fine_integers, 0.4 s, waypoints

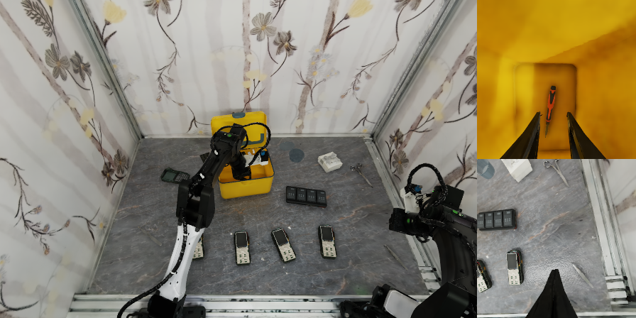R 240 -399 144, 47 4 -88, -22 -96 -16, 0. L 485 56 75, 3 -39 -92, -99 -12 2, 37. Camera -100 94 904, 63 0 -78, -2 -100 -2
23989,-39925,14407,-29219,3929,-7168,0,48502,5562,7506,21276,-18747,4160,3700

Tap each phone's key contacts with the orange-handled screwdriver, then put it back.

22952,-41415,13961,-29815,3311,-7170,0,48466,5563,6617,21387,-18823,3881,3610
